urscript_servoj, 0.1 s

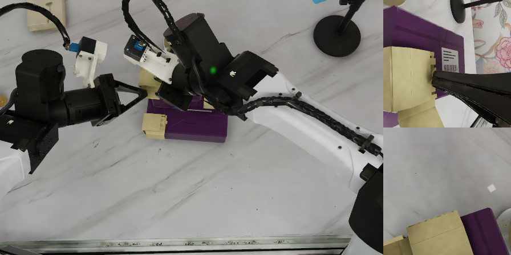R joints 43 106 89 -31 -7 -21, 357 55 170, 39 54 -74, 89 -44 15, 0. L joints -17 77 46 -4 45 -48, 314 89 186, 36 -84 -41, -12 -48 87, 0. Camera -1 5 851, 35 -1 -94, -2 -100 0
servoj([0.7510, 1.8517, 1.5536, -0.5421, -0.1202, -0.3682]) # right
rq_move(255) # right
servoj([-0.2880, 1.3357, 0.8068, -0.0684, 0.7845, -0.8305]) # left
rq_move(255) # left

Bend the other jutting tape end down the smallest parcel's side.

servoj([0.7512, 1.8595, 1.5668, -0.5641, -0.1245, -0.3680]) # right
servoj([-0.3047, 1.3129, 0.7949, -0.0248, 0.7541, -0.8530]) # left
